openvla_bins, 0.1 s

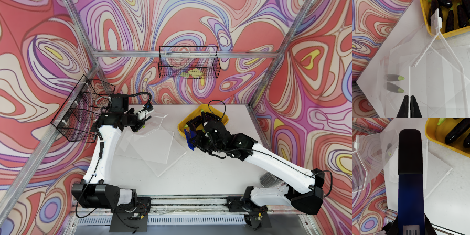R 85 120 709, -57 8 82, 72 53 45, 26. L -174 14 760, 33 2 94, 58 78 -22, 1. Camera 892, 0 -64 -77

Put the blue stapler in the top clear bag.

112 123 120 116 118 134 42 128 128 128 128 128 128 2
